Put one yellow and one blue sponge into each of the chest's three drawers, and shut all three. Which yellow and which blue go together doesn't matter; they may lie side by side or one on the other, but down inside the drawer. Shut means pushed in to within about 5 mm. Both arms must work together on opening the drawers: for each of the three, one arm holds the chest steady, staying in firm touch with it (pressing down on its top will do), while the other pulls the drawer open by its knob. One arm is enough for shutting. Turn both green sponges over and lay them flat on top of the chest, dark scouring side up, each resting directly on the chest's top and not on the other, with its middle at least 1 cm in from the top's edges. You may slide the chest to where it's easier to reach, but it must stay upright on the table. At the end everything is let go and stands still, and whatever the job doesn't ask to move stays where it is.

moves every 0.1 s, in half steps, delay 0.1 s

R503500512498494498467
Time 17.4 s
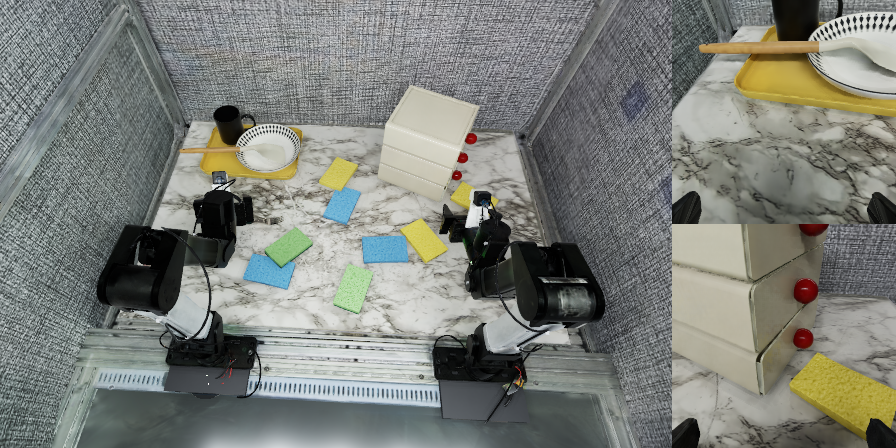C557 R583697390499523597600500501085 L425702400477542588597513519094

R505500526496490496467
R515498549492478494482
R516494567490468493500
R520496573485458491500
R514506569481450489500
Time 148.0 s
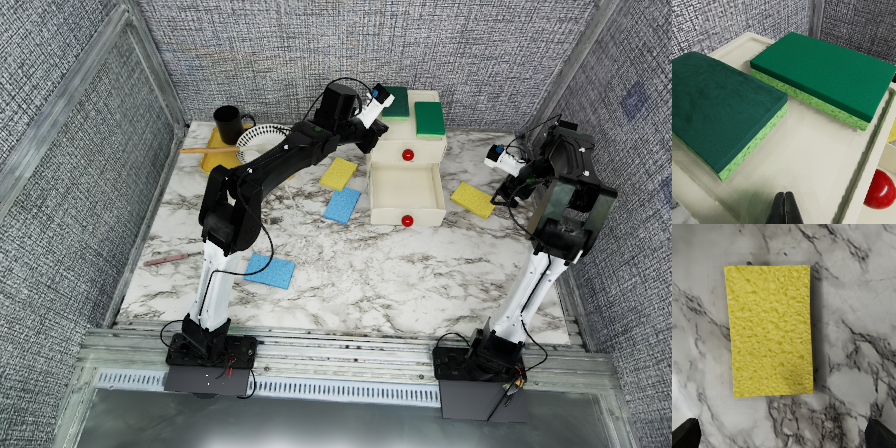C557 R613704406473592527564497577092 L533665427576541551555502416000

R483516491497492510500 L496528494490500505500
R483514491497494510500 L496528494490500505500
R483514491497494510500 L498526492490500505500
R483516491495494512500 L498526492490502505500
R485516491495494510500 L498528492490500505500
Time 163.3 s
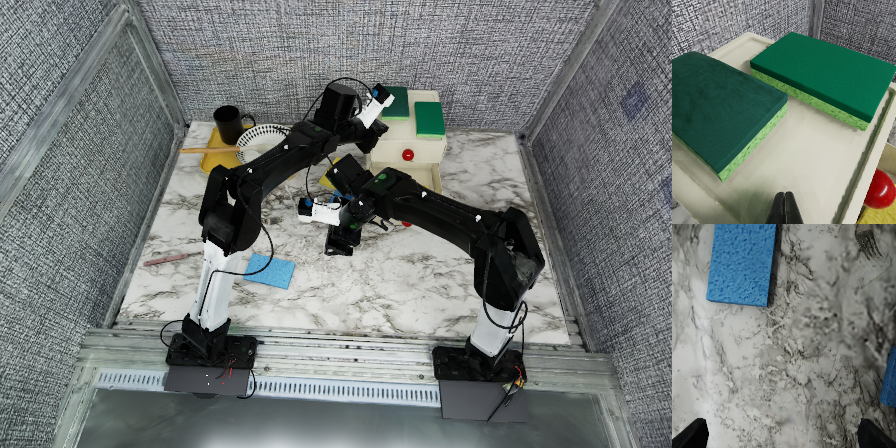C557 R494692360453588506514500599083 L533665427576541551555502416000

R422516504509510526500 L498528492490500505500
R414532497509510528500 L498528492490500505500
R430524496507508522500 L498528492490500505500
R430520496507510524500 L496528494490500507500
R430510500509512526500 L498528494490500507500
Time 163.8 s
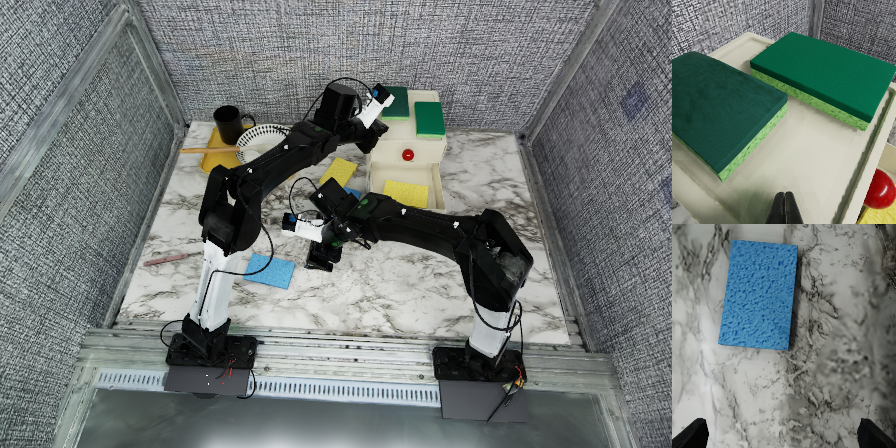C557 R483699357445583509516501599083 L533665427576541551555502416000

R428514496509512528500 L498526492490500505500
R438514495507510524500 L498526492490500505500
R448508501507510522500 L496528494490500505500
R454498506509510522500 L496528494490500507500
R458496504509508520500 L496528494492500506500
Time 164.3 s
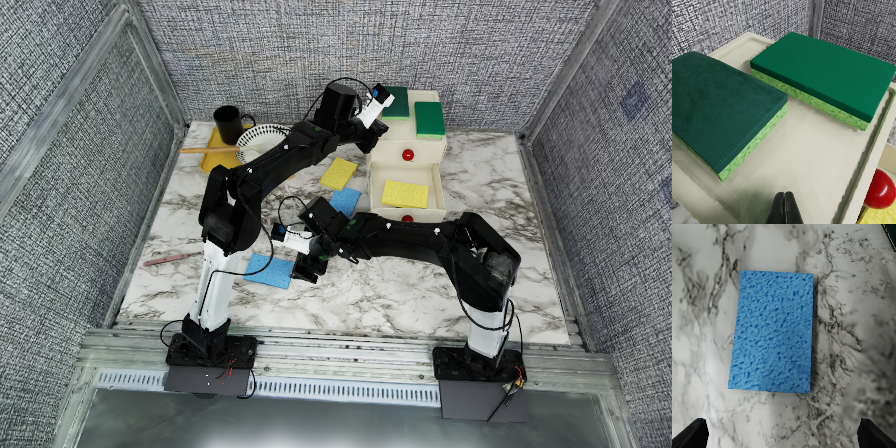C557 R474705353437577512520501598083 L533665427576541551555502416000

R466494504507506516500 L498528492490500505500
R470496504507506514500 L498528494490500505500
R474496503505506514500 L496528494490500505500
R474498501505506514500 L496528494490500505500
R474500499505506512500 L498526492492500504500
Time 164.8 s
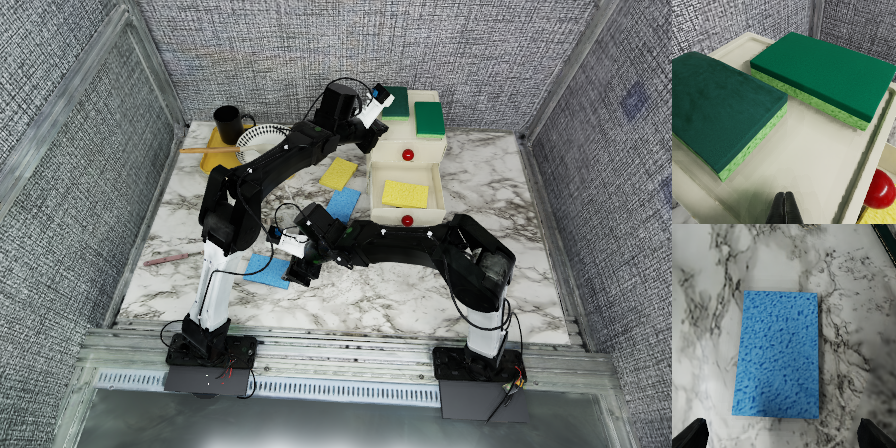C557 R470706352434574513521501598083 L533665427576541551555502416000

R474500497505506512500 L498528492490502507500
R476496499505506512500 L498528492490502507500
R482494503505506512500 L498526494490500505500
R484492507507504510500 L498528492490500505500
R488490509506504508500 L498528492490500505500
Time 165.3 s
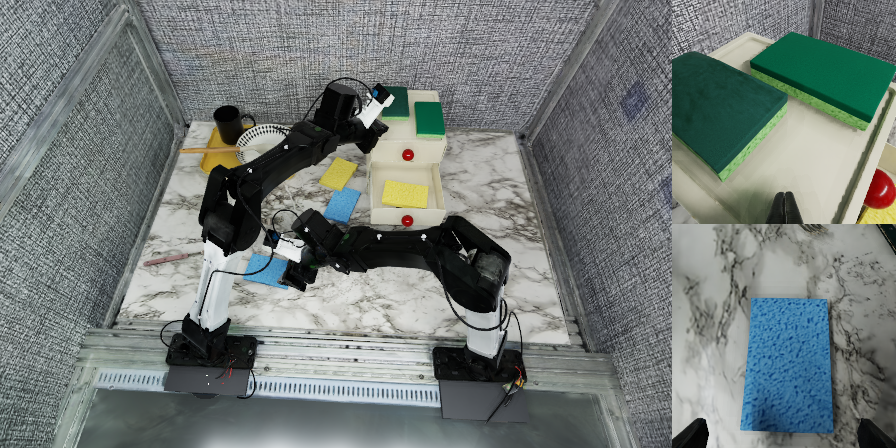C557 R468707351432573513522502598083 L533665427576541551555502416000

R488490509506504508500 L498528492490500505500
R488490507506504508500 L498528492490502507500
R488490507504504508500 L498528494490500507500
R490492505504502506500 L498528494490500505500
R494494504 L498526494490500505500
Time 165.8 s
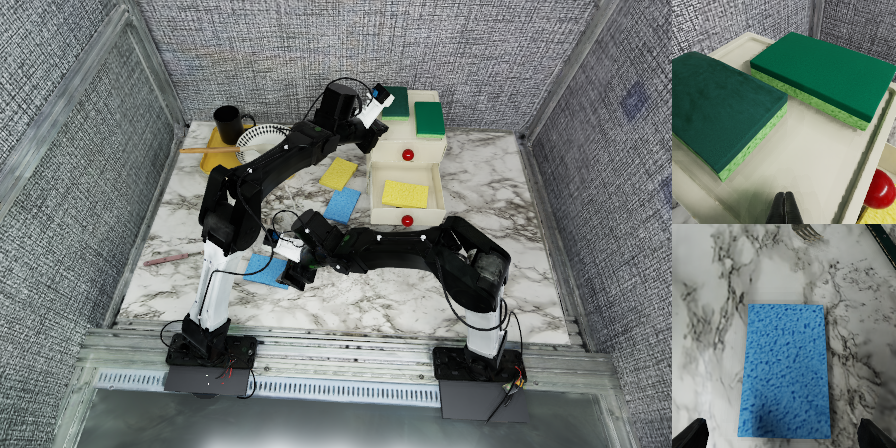C557 R467706352431571515523501597083 L533665427576541551555502416000

R496498502 L496526494490500505500
L498528494490500505500
L498528492490500505500
L498528492492502506500
L498528494492500506500
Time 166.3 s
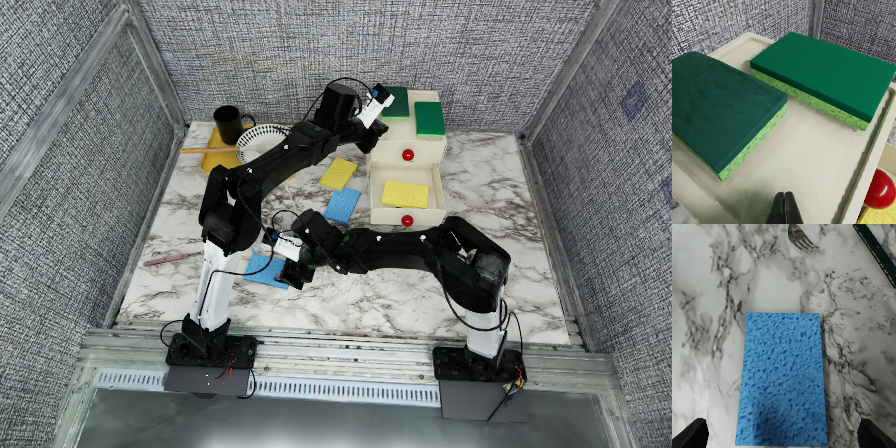C557 R466706352430570516523500597083 L533665427576541551555502416000

L498528494490500505500
L498528494490500505500
L496526494490500505500
R496524500500502498509 L498528494490500505500
R490544503500502498509 L498528492490500505500
R490544505500502498505 L498528492490502505500
R490540507 L498526494492500506500
R486524509 L498528492492500506500
R482516509502502506500 L498528492490500505500
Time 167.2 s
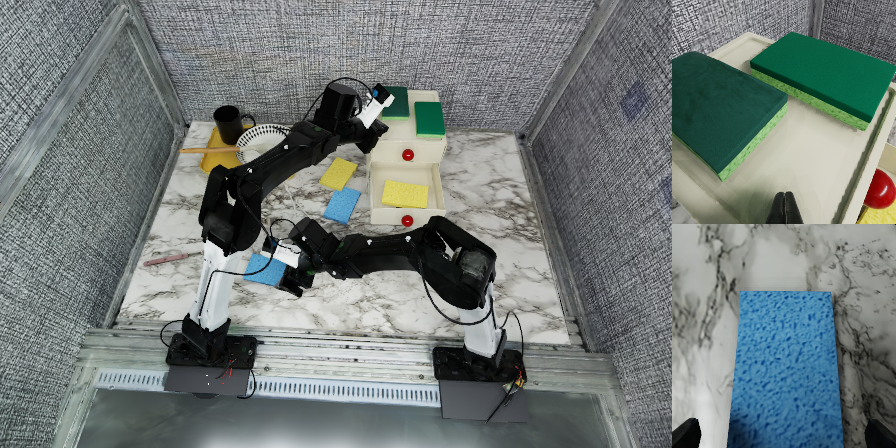C557 R466715352432572516523501597092 L533665427576541551555502416000

R482516507502502506500 L496528494490500505500
R486508507 L496528494490500505500
R488504507 L498528492490500505500
R488504507 L498526492490502505500
R490508507 L498528492490502505500
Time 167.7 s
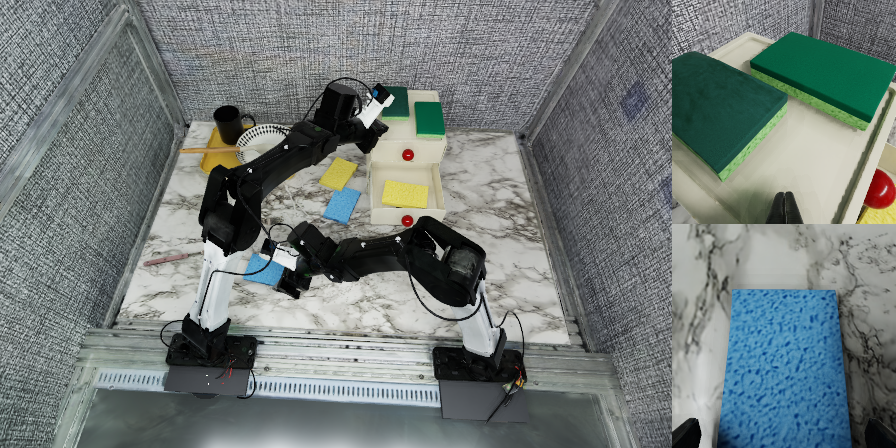C557 R464719352431571516524501597092 L533665427576541551555502416000

R490512505 L498528492490500505500
R490512505 L500528492490500507500
R490504505 L498528492490500507500
R492498504 L496528494490500505500
R492492504 L496528494490500505500
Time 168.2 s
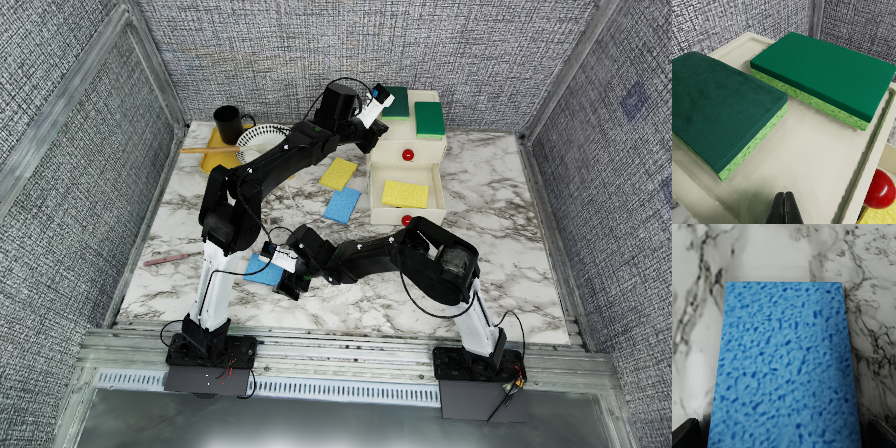C557 R463722352432571516524501597092 L533665427576541551555502416000

R492490504 L498528494490500505500
R494492504 L498528492490502505500
R494492504 L498528492490502505500
R494492504 L498528492490500505500
R496494504 L500528492490500507500
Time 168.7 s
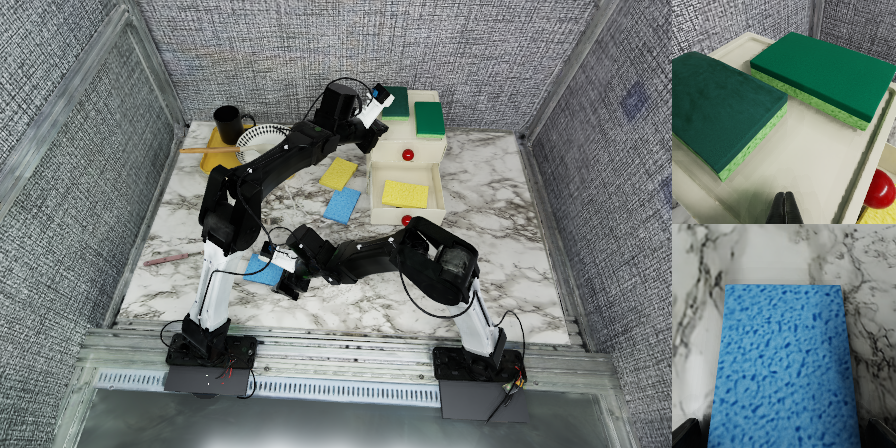C557 R463722353431571517524501597092 L533665427576541551555502416000

R496494504 L498528492490500507500
R496494502 L496528494490500505500
R496494502 L496526494490500505500
R496494502 L498528494490500505500
R496494502 L498526492490502505500
R498496502 L498528492490502505500
L498528492490500505500
L500528492490500505500
L498528492490500507500
R500500500500500500460 L498528492490500507500
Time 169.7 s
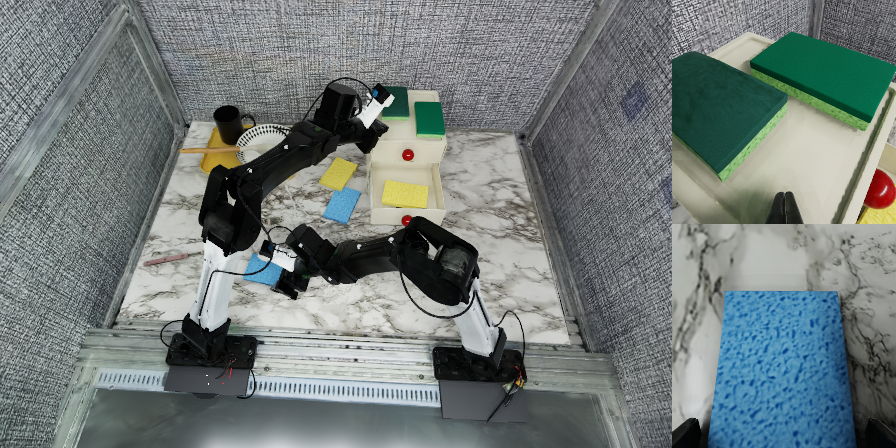C557 R462721353431570517524500597083 L533665427576541551555502416000

R500500500500500500460 L498528494490500505500
R500500500500500500460 L496526494490500505500
R500500500500500500460 L496528494490500505500
R500500500500500500460 L498528492490500505500
R500500500500500500460 L498526492490502505500
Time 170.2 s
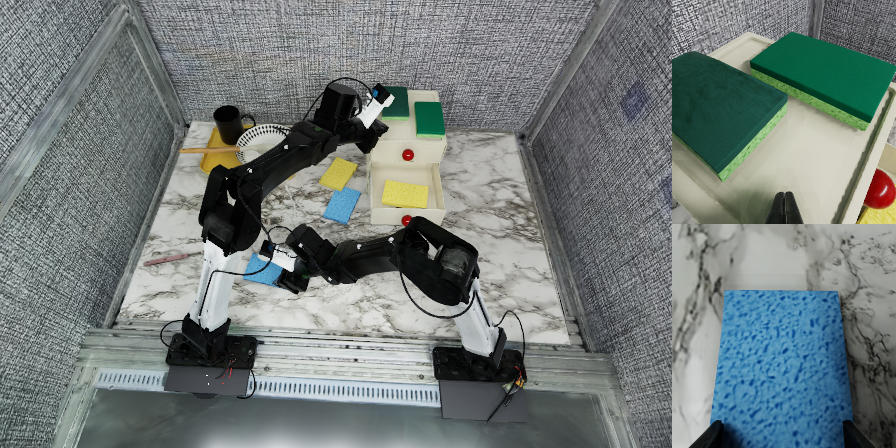C557 R462721353431570517524500597062 L533665427576541551555502416000

R508478500 L498526492492502504500
R516458499 L498528494492500504500
R540424508498498496490 L498528492490500505500
R563390519498494494490 L498528492490500505500
R586368530496492494490 L498528494490500505500
R600368537496490492490 L498528492490502505500
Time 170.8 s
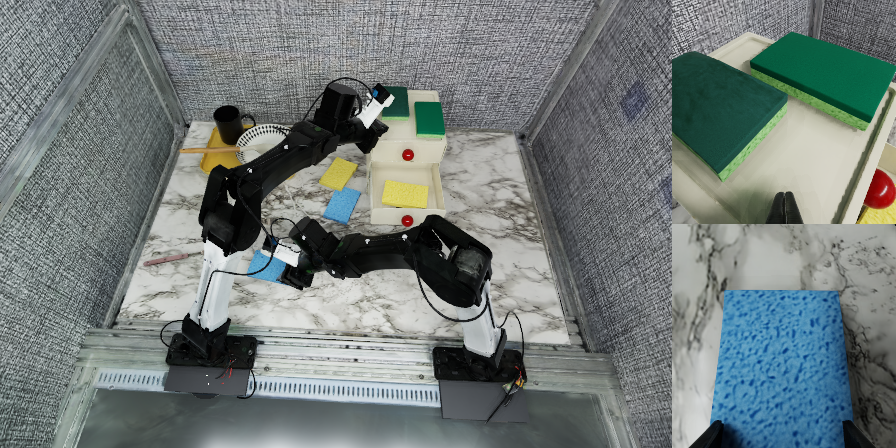C557 R468710356432571516524501597062 L533665427576541551555502416000

R614386526491486488490 L498528492490502507500
R623406512487482485490 L498528492490500505500
R628420501485480483490 L498528492490500505500
R632420497485478483490 L498528492490500505500
R632420495485478485490 L498528492492500504500
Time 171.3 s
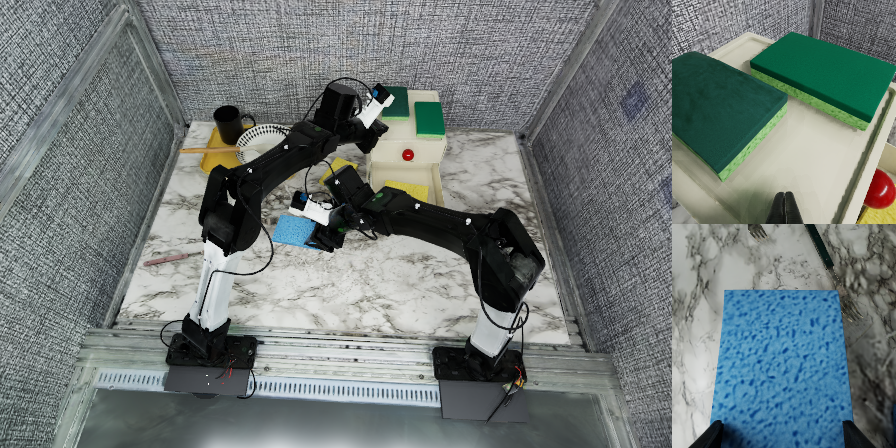C557 R489689367435575513522503597062 L533665427576541551555502416000

R632420495483478485490 L498526492492502504500
R620432490483478487490 L498528494490500507500
R607444482483478489490 L496528494490500507500
R595458477481478491490 L498526492490500505500
R568478468482482493490 L496528494490500505500
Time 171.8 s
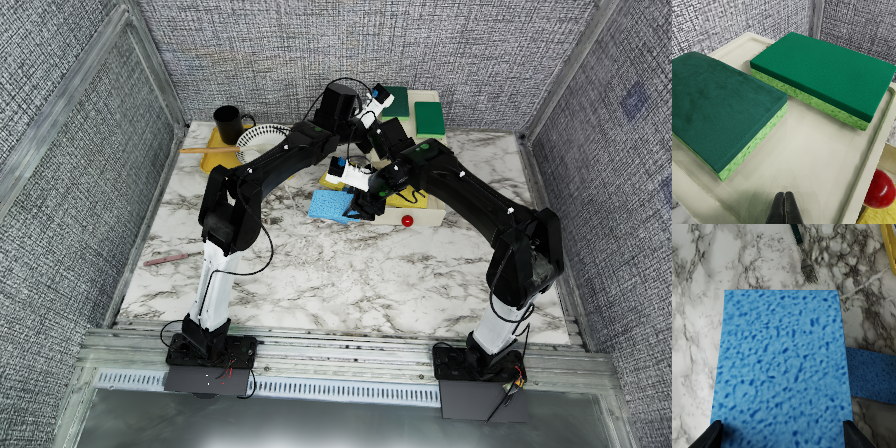C557 R510673375439579508517503598062 L533665427576541551555502416000

R567484476482484495490 L498528494490500505500
R571490480480484495490 L498528494490500507500
R580480492480486495490 L498526492490502507500
R563484489482488497490 L498528494490500505500
R563486485482488499490 L498528494490500505500
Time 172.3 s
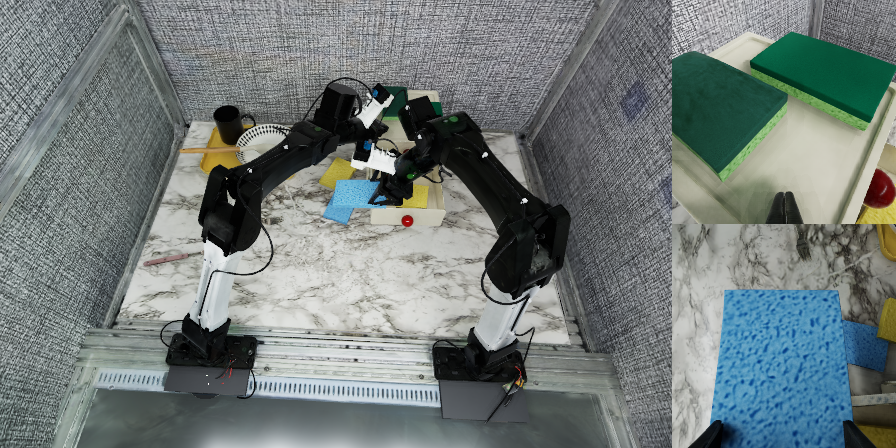C557 R524668380441581505515505599062 L533665427576542551555502416000

R567490482482488499490 L498528494492500504500
R576486492482490501490 L498528494492500504500
R561490489484492501490 L498526494492500504500
R558500491486494501490 L498528494490500505500
R558508497488496501490 L496528494490500505500
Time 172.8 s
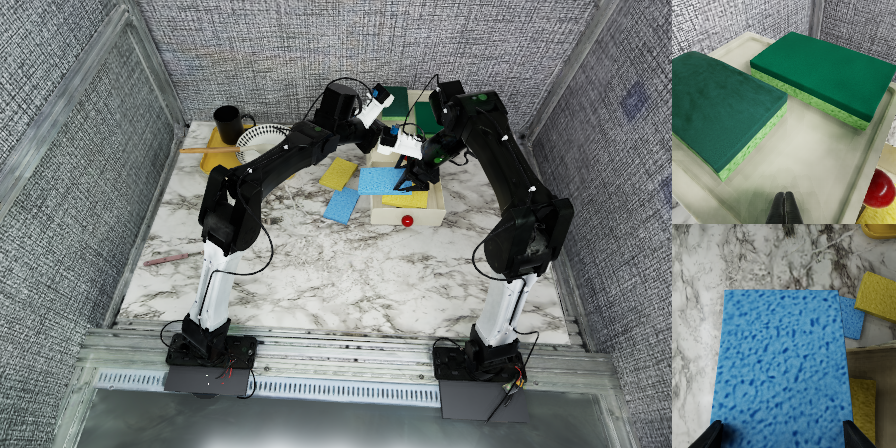C557 R537665385443582502513506599062 L533665427576542551555502416000

R563512509490498501490 L498526494492500504500
R563526525496506498490 L498528494492500504500
R554540529500508494490 L498528494490500505500
R540544528502508492490 L498528494490500505500
R530564530502508494490 L498526494492500504500
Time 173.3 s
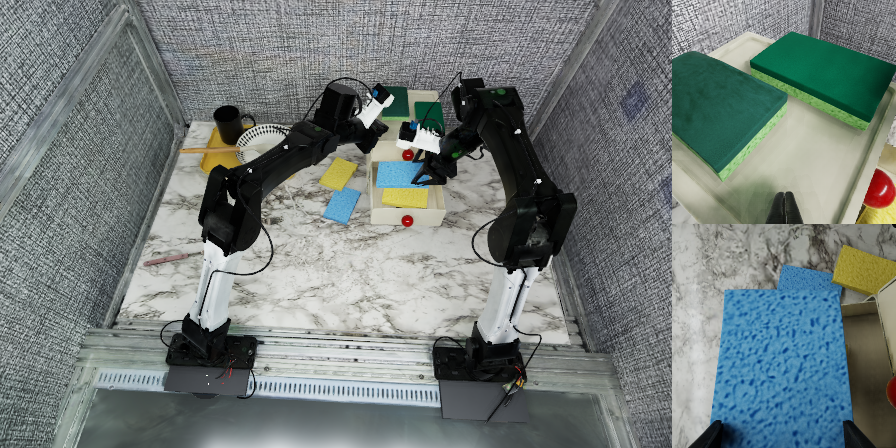C557 R547669393446584508518502598062 L533665427576542551555502416000

R526576529500508494490 L498528494492500504500
R521570519498506496490 L498528494492500504500
R515560513 L498528494490500505500
R508554508 L496528494490500505500
R508554502494502500490 L496528494490500505500
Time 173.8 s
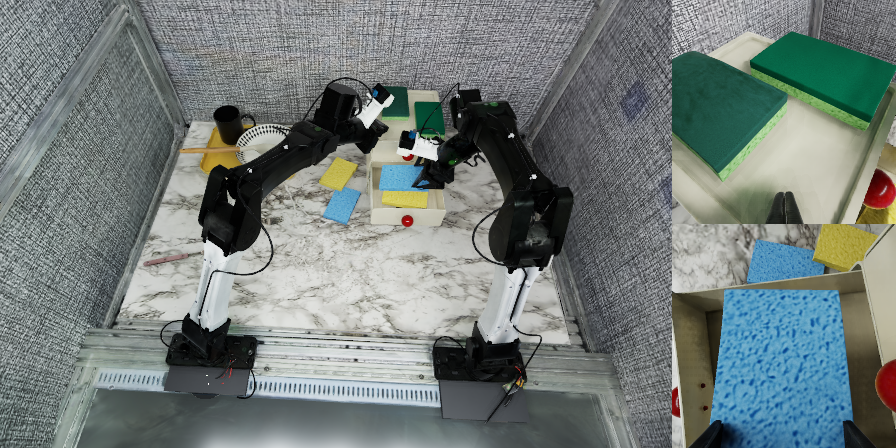C557 R549680398449585513520497598062 L533665427576542551555502416000

R508540496492502500490 L498528494492500504500
R508536494492502502490 L498528492490502505500
R508536492490502503490 L498528494490500505500
R507538488488502503490 L498528494490500505500
R507536488488502503490 L500528492490500505500
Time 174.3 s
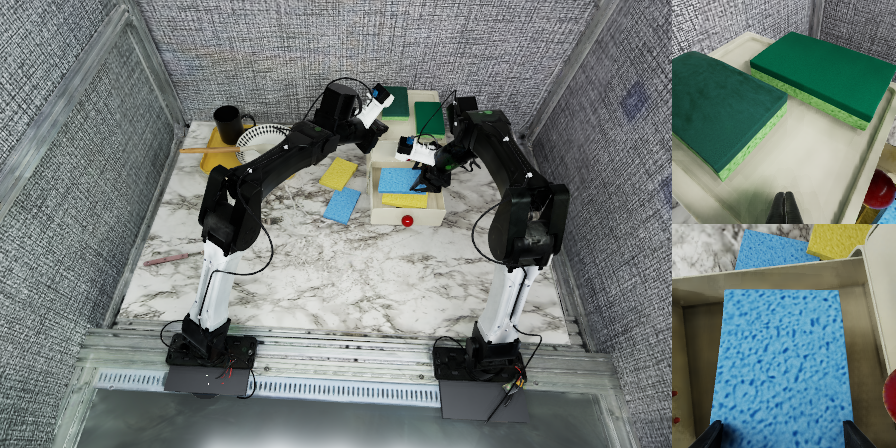C557 R549685400449585514520496598062 L533665427576542551555502416000

R507530484488502503490 L498526492492502504500
R507530484488502503490 L498528494492500504500
R507530484488502503490 L498528494490500505500
R507534484486502503490 L498528492490502505500
R507532482486502503490 L498528494492500504500
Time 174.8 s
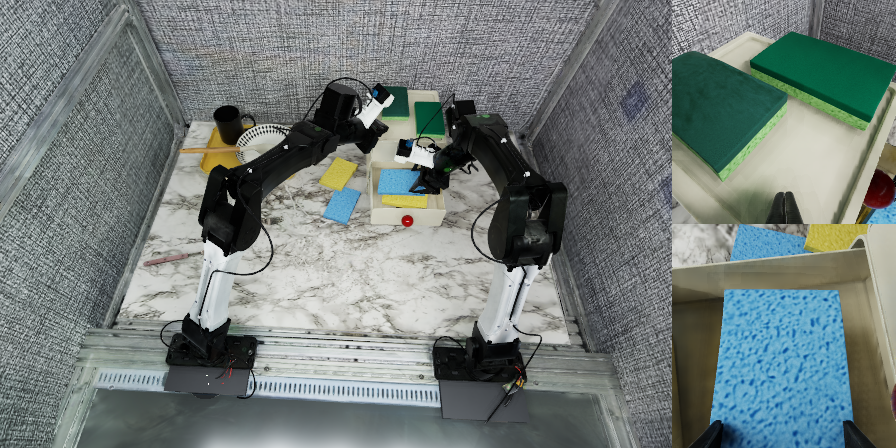C557 R549688401449585515520495598062 L533665427576542551555502416000

R507526480486502501490 L498526492492500504500
R507522478486502503490 L500528492490502505500
R507518478486502503490 L496528494490500505500
R507518478486502503490 L498528494490500505500
R507518478486502503490 L498526492492500504500
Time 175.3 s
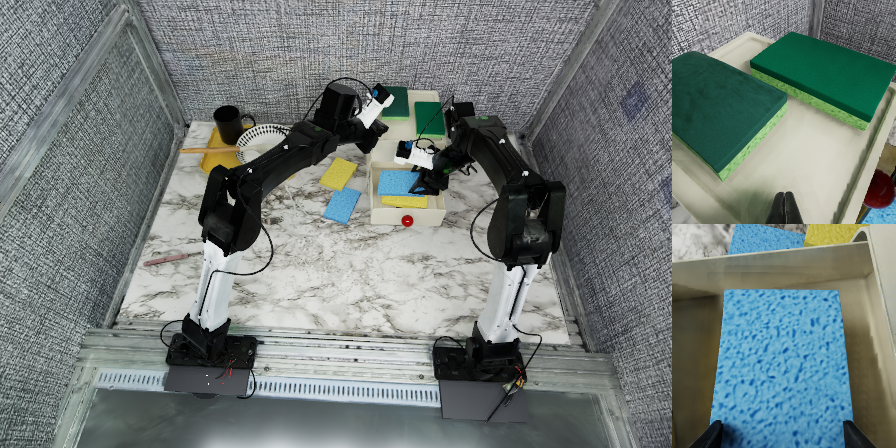C557 R550689401449585515520495598062 L533665427576541551555502416000

R505516478488502503490 L498528492492502504500
R501510482490500503490 L498528494490500505500
R497504486492500502490 L498528494490500505500
R496498494 L498528492490502505500
R496496498 L498528492490502505500
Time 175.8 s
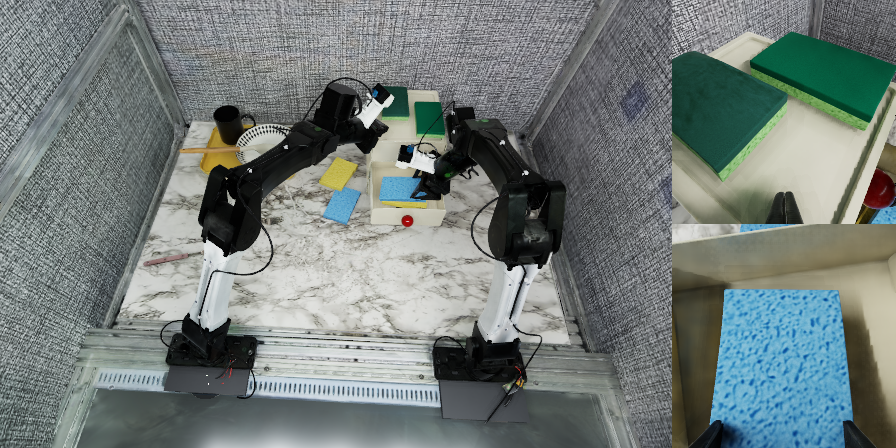C557 R550692399449585510521501598062 L533665427576541551555502416000

R498496500 L498528492490502505500
R498494502 L500528492490500505500
R498494504 L500528492492500506500
R500494504 L500528492492500506500
R500494504 L498528494490500505500
R500496504 L496528494490500505500
R500496504 L496528494490500505500
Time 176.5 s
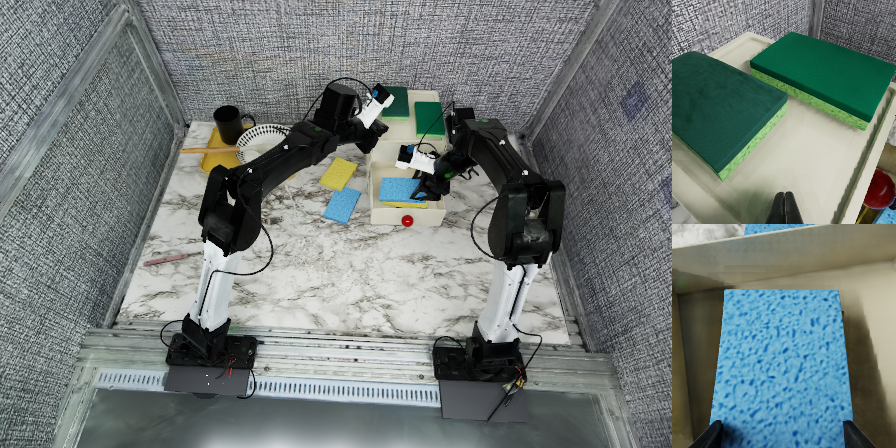C557 R550691398448585510521502598062 L533665427576541551555502416000

L498528494490500505500
L498528492490502505500
L498528492492502504500
L498528492490500505500
L500528492490500505500
R500502500500500500523 L498528492490500505500
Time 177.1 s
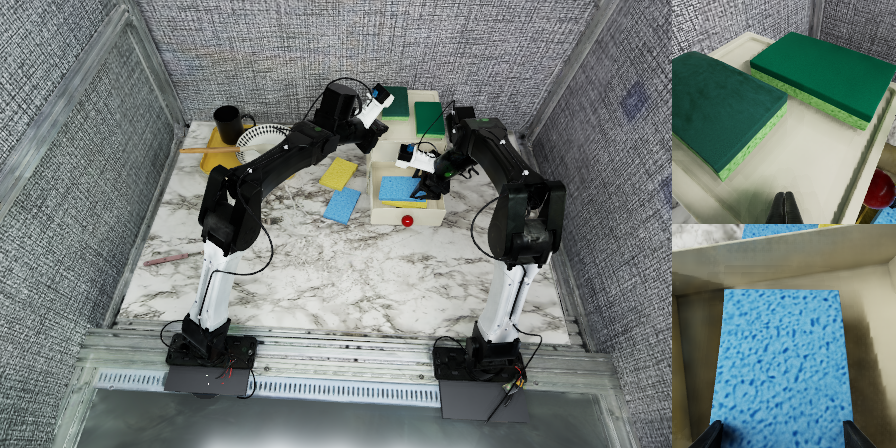C557 R550691399448585510521501598062 L533665427576541551555502416000

R500502500500500500523 L498528494492500504500
R500502500500500500519 L498528494492500504500
L498528494492500504500
L498528494490500505500
L496528494490500505500
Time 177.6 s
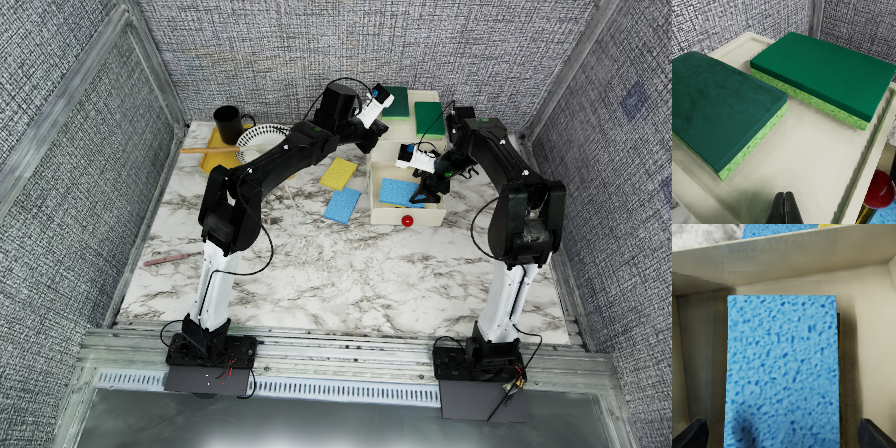C557 R550691399448585510521501598083 L533665427576541551555502416000

R500482496 L498526494490500505500
R500462492 L498528494490500505500
R499428484 L498528494492500504500
R499400476 L498526494492500504500
R496404470504506500500 L498528494490500505500
R494416464508512498500 L498528494490500505500
R492438460514524499500 L498526494490500505500
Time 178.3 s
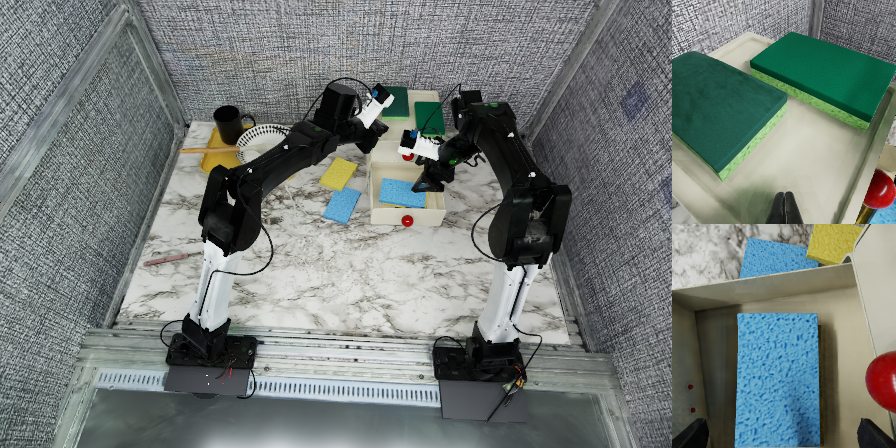C557 R550678398448584514524499597083 L533665427576541551555502416000

R490446462522534499500 L498526494492500504500
R484456471530540498500 L498528494492500504500
R481458485540544500500 L498528494492500506500
R482464493544548502500 L496528494490500505500
R482468497548550501500 L496528494490500505500
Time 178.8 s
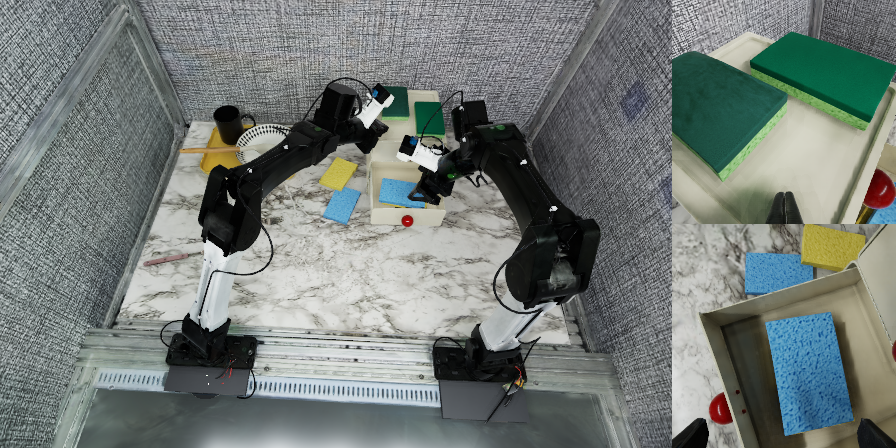C557 R547674387453582532543489590083 L533665427576541551555502416000

R482470499550552503500 L496528494490500505500
R482470499552554505500 L498528492490502505500
R488468497555556509500 L498528492490502505500
R492466496557556511500 L500528492490502505500
R498464496557558517500 L500528492492500506500
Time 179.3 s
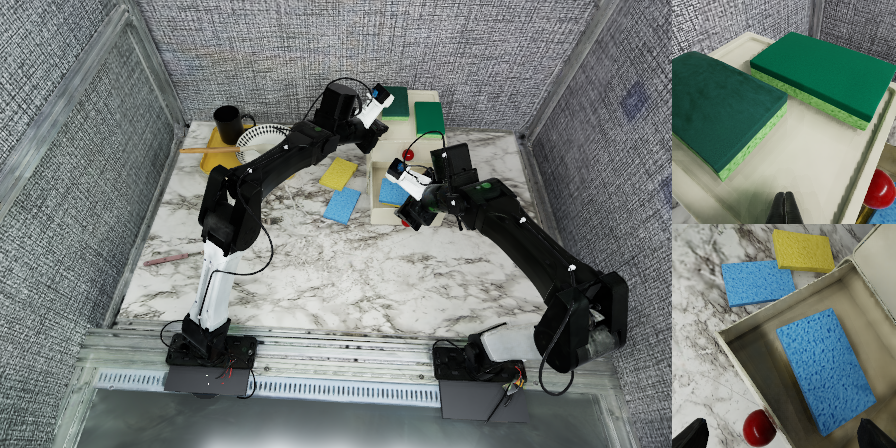C557 R541677378465574558562472573083 L533665427576541551555502416000

R502462498555558521500 L500528492492500506500
R508464500554560527500 L498528494490500505500
R514466499552560531500 L496528494490500505500
R518472501550560537500 L498528494490500505500
R520476501546560544500 L498526494490500505500
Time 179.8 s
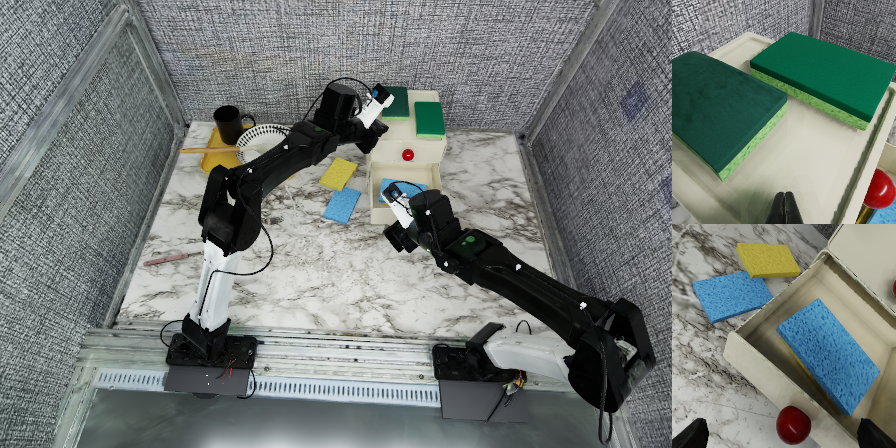C557 R539683371478558579580464549083 L533665427576541551555502416000

R522482507543560548500 L498528494490500505500
R522488509541558552500 L498528494492500504500
R525498515537558556500 L498528494492502506500
R527512517533556556500 L498528494492502506500
R527514523529552555500 L498526494490500505500
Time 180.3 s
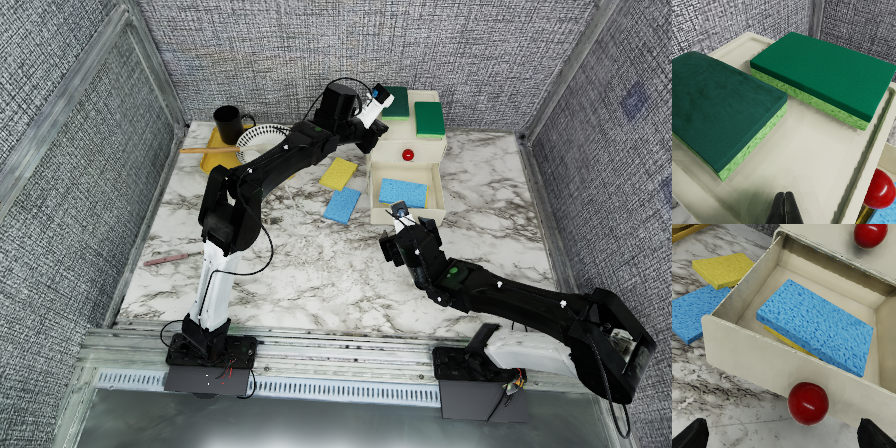C557 R541692370492545589595477520083 L533665427576541551555502416000

R527510527529548555500 L498528492490502505500
R520490545528536547500 L498528492490502505500
R517474559526528537500 L498528492490500505500
R514458581525520527500 L500528492492500504500
R505450594523512521500 L500528492490500505500
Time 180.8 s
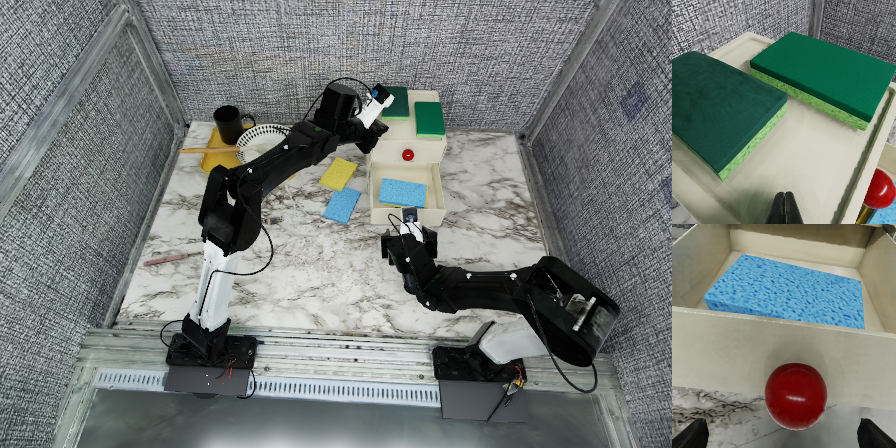C557 R546701376504541591600492500083 L533665427576541551555502416000

R495444602523506517500 L498528494490500505500
R493446602521502513500 L498528494490500505500
R492448583521500511500 L498526494492500504500
R494450584520500509500 L498526494492502506500
R495452586520500507500 L496528494490500507500
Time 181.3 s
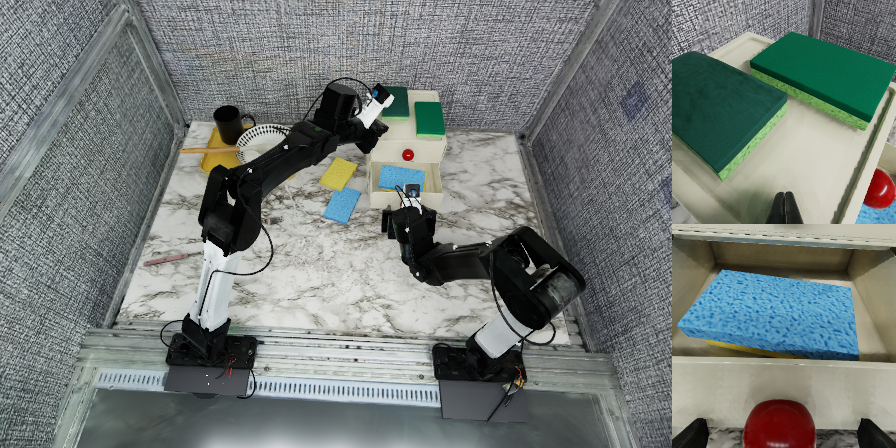C557 R546700393504539592600497497083 L533665427576541551555502416000

R498454582518500505500 L498528494490500505500
R498454580518500505500 L498528494490500505500
R500454572518500505500 L498526494490500505500
R500456568518502503500 L498528494490500505500
R501458560516502503500 L498526494492500504500
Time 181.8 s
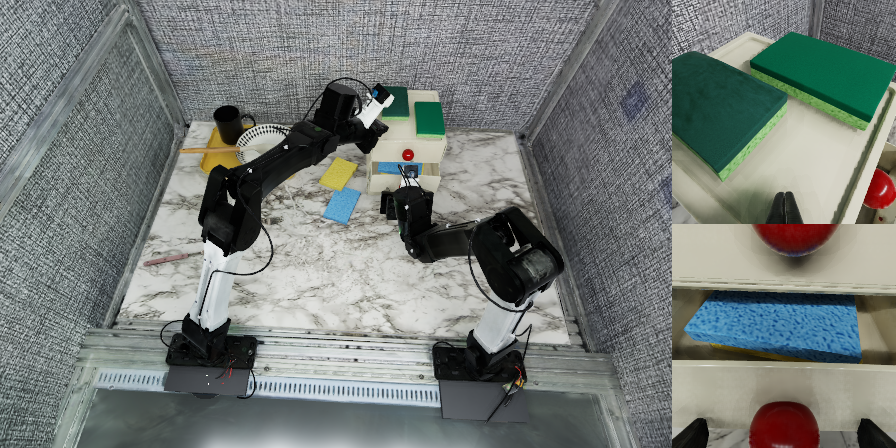C557 R546700407503539592600499497083 L533665427576541551555502416000

R501458550516502503500 L498526494492500504500
R502460544516502501500 L498528494492500504500
R504464536514502501500 L498528494490500505500
R505468526514502499500 L498528494490500505500
R505468524514504501500 L498528494490500505500
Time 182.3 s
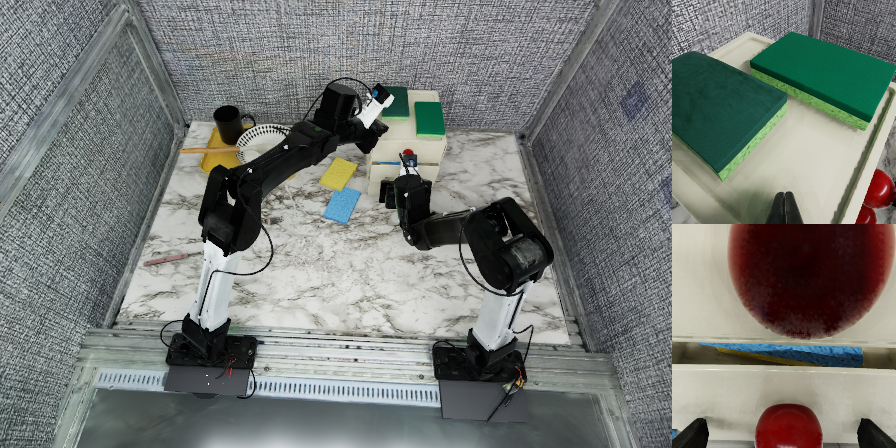C557 R546699414502537593600500498083 L533665427576541551555502416000

R505468526514504501500 L498526494492500504500
R506466532514504501500 L498528494492500504500
R506464532514504501500 L496528494490500507500
R507464528514504501500 L496528494490500505500
R507466520512506499500 L498528494490500505500
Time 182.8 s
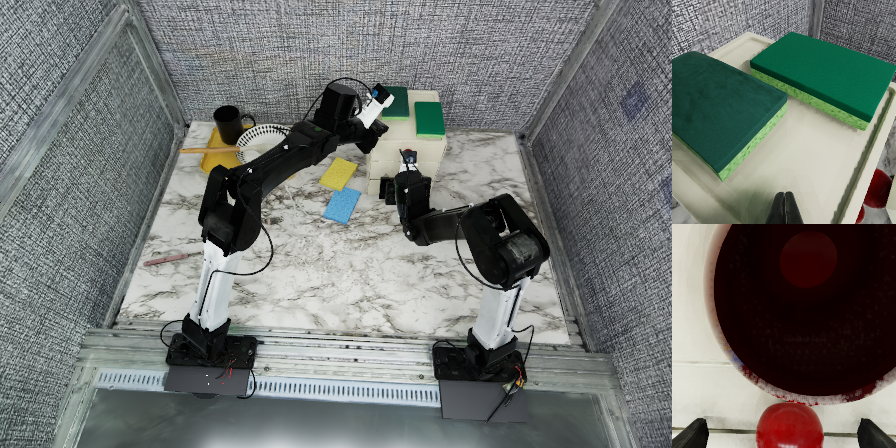C557 R546699417501537593600500499083 L533665427576541551555502416000

R507468514512506499500 L498528494490500505500
R507470512512506499500 L498528494490500505500
R507470512512506499500 L498528494490500505500
R507470512512506499500 L498526494492502504500
R507472512512506499500 L498528492492502506500
R507472512512506499500 L498528492490500505500
R505472510512504501500 L500528492490502505500
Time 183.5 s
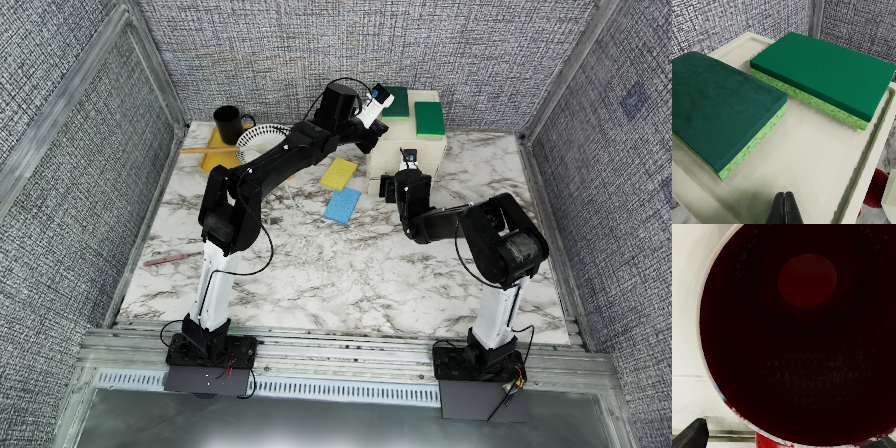C557 R546698418502537593600499498083 L533665427576541551555502416000

R503474510510502501500 L498526492490500505500
R500476508510502503500 L498528492490500505500
R500478508508502504500 L498528494490500505500
R498478508508502504500 L498526494490500505500
R498478508508502504500 L498526494492502504500
